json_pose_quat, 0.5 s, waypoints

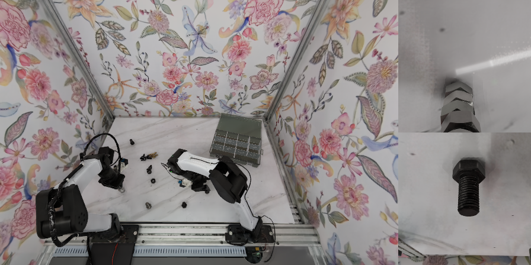R 202 -114 94, -2 -60 -80, 100 -3 -1, 55. L 203 339 67, -1 -1 -100, -26 -97 1, 23. Camera -135 -69 899, 64 0 -77, 0 -100 0
{"right": {"position": [0.202, -0.114, 0.094], "rotation": [0.218, 0.679, 0.663, -0.229], "gripper": 0.055}, "left": {"position": [0.203, 0.339, 0.067], "rotation": [0.005, 0.991, -0.132, -0.006], "gripper": 0.023}}

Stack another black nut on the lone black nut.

{"right": {"position": [0.200, -0.117, 0.097], "rotation": [0.219, 0.676, 0.662, -0.238], "gripper": 0.056}, "left": {"position": [0.204, 0.339, 0.075], "rotation": [0.009, 0.992, -0.128, -0.005], "gripper": 0.039}}
